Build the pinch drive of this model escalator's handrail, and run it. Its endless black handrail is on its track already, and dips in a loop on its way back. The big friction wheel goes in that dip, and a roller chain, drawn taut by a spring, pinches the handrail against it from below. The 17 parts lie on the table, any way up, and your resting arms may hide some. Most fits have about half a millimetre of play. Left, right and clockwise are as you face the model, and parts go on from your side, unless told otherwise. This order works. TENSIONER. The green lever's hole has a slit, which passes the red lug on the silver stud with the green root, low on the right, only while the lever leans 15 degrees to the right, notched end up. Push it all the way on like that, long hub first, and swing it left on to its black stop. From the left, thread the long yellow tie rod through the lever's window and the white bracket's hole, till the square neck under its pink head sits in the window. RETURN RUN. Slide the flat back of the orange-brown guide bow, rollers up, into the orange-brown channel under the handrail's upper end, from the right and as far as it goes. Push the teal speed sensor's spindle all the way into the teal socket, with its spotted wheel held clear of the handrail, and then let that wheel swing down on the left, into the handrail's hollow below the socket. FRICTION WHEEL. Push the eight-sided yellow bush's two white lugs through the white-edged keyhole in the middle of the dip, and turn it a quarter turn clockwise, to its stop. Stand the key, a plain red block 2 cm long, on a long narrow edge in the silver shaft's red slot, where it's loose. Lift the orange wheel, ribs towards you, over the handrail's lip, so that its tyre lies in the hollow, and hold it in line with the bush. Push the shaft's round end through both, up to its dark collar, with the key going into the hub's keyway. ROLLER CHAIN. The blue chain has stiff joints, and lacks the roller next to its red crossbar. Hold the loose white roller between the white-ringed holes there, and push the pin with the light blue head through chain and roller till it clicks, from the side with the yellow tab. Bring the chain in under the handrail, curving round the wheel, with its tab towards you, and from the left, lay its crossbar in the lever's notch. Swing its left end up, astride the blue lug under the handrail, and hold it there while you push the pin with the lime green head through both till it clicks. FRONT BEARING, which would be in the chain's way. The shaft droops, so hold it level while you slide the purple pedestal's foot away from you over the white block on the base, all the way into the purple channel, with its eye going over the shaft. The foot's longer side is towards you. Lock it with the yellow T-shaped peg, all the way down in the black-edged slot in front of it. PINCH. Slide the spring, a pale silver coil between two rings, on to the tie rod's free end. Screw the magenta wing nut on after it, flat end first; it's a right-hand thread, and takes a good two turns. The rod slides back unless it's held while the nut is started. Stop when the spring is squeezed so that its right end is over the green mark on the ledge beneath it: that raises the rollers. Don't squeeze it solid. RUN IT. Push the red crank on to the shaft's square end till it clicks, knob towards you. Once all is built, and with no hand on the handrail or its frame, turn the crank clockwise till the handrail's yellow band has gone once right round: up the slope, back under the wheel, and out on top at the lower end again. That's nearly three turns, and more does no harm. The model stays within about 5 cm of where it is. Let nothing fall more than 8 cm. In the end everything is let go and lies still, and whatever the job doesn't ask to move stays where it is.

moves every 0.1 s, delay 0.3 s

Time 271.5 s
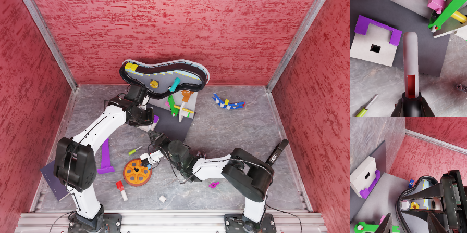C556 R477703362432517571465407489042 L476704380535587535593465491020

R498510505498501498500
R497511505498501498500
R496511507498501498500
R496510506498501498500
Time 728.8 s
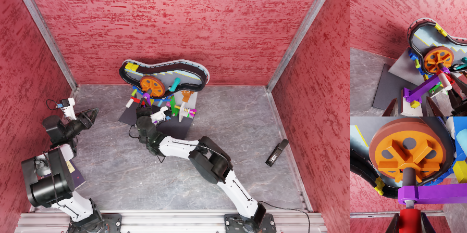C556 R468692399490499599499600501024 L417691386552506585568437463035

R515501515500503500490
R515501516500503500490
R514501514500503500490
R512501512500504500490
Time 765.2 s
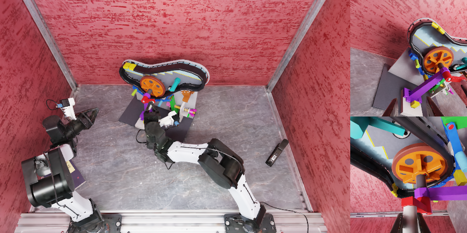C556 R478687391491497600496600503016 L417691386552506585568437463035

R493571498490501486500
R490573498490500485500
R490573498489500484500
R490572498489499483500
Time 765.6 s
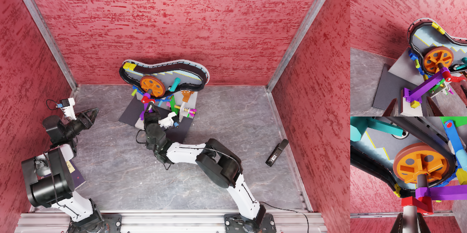C556 R477687391492493599491599506016 L417691386552506585568437463035

R491572498488499482500
R491572498488499482500
R491572498488499481500
R491572498488499481500
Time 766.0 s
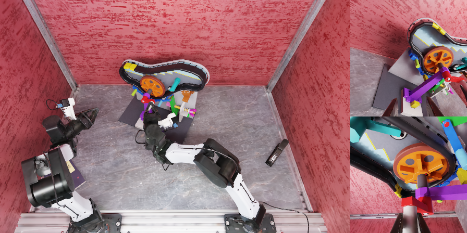C556 R477688391494492599488599507016 L417691386552506585568437463035

R491572498488499481500
R491572498488499481500
R491572498488499481500
R491572498488499481500
R491572498488499481500
R491572498488499481500
R491572498488499481500
R500500500500500500500
hold
R499503500
R499506500
R499507500
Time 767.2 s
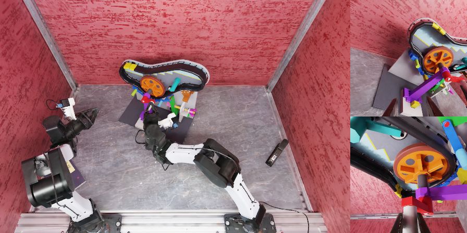C556 R477687391494492599488599508016 L417691386552506585568437463035

R499507500
R500510501497501496500
R501514501496502493500
R502518502494502490500
R504521503493503488500
R504525504492503486500
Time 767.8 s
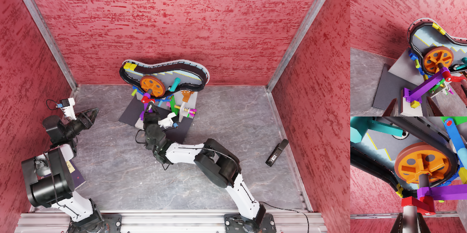C556 R477687391493491599487599508016 L417691386552506585568437463035

R505529504491504485500
R506532505490504484500
R506535505489505483500
R506535505490505484500
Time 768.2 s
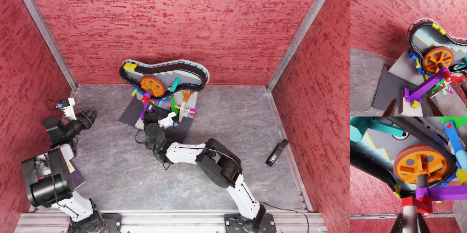C556 R477687391493494600491599505016 L417691386552506585568437463035

R506535505491505485500
R507537504492504486500
R507539503492503487500
R506541502492503487500
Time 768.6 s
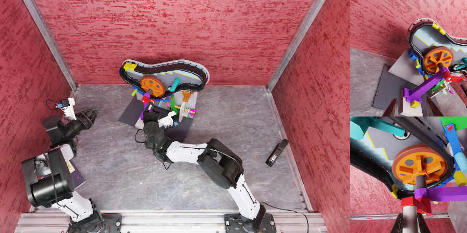C556 R477687391494497600496600503015 L417691386552506585568437463035

R506544502492503487500
R506548501492502487500
R505552500492502487500
R505552499492502487500
R503555499492501487500
R502558499492501487500
R502558499492501487500
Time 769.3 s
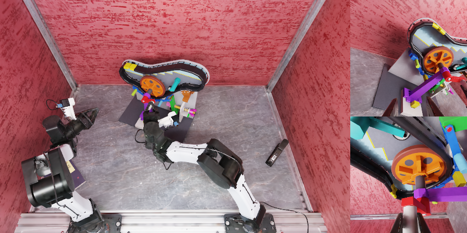C556 R478687391494497600497600502016 L417691386552506585568437463035

R501560499491501486500
R500563499491501486500
R498565499492500487500
R496566499492500487500
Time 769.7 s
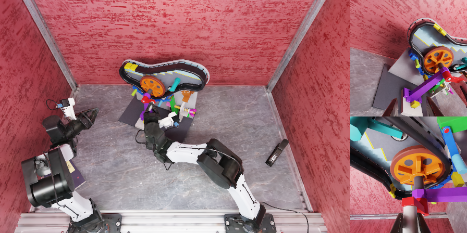C556 R478688391494497600497600503016 L417691386552506585568437463035

R494568499491499486500
R492569499491498485500
R490569499491498485500
R488569500491497485500
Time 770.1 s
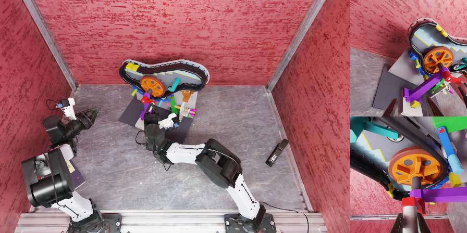C556 R478689391494496600495600503016 L417691386552506585568437463035

R485569500490496485500
R482570501490496484500
R483569501489495483500
R481570501489494482500
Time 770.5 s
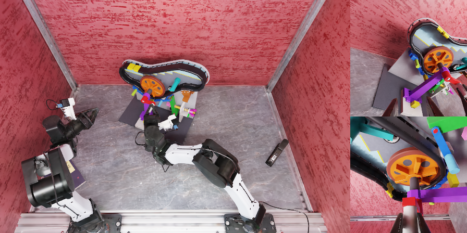C556 R478691391496494600492600505016 L417691386552506585568437463035

R481570501489493482500
R482569501489493481500
R482569501488492481500
R482569501488491480500
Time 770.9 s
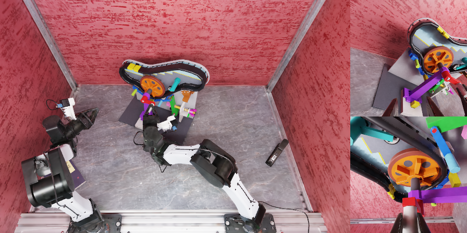C556 R478691391500493600490599507016 L417691386552506585568437463035

R481570501488491480500
R481569501488491480500
R482569501488491480500
R482570501488491480500
R481570501488491480500
R481569501488491480500
R482570501488491480500
R482570501488491480500
R481570501488491480500
R500500500500500500500
hold
R498504500
R497507500
R497509500498499497500
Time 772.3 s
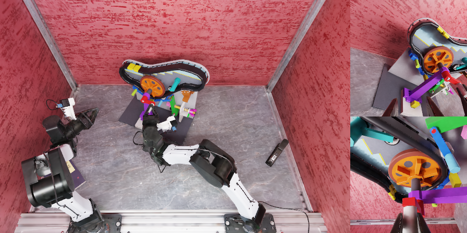C556 R478691391501492600489599508016 L417691386552506585568437463035

R497509500498499497500
R496509500498499497500
R497513500497498495500
R498517500496498493500
R498521500494498491500
R499524501493497490500
R500528501492497488500
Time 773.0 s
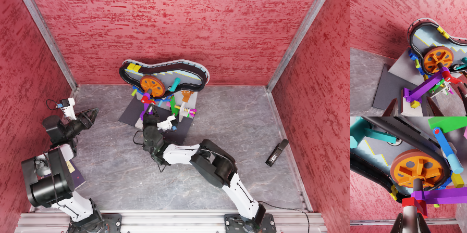C556 R478690391501492600488599508016 L417691386552506585568437463035

R500531501492497487500
R500535501491497486500
R500538501490497485500
R501542501489496484500
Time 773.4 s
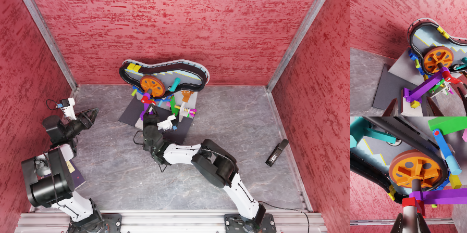C556 R478690391500494600492599506016 L417691386552506585568437463035

R501545501489496483500
R501549501488496482500
R502553501487497481500
R502552501488497482500
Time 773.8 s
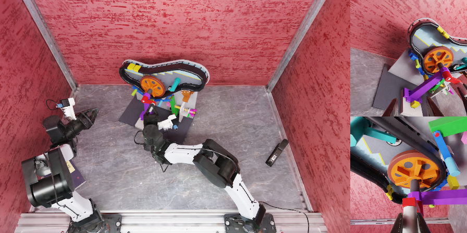C556 R478690391499496600495600504016 L417691386552506585568437463035

R502551501489497483500
R501552501489497483500
R501552500489497484500
R500553500489497484500
